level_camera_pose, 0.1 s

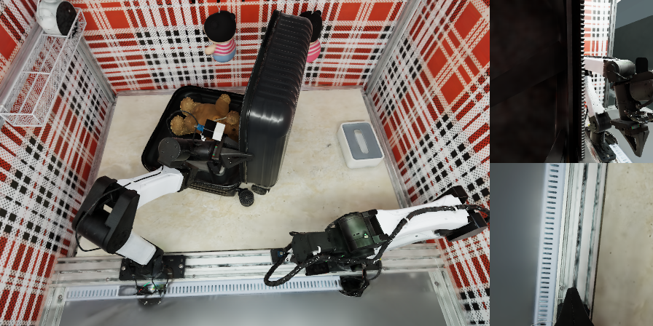R 132 787 153, -40 92 -2, -14 -4 99, 0. L 7 594 372, 96 -20 -21, -22 1 -98, 6. Camera 930, 0 86 50, 100 1 0
R533697288460592498486496599000 L502649343596480479478501402006

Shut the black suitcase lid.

R521692292448585509500490599000 L498648344597485480480499402001
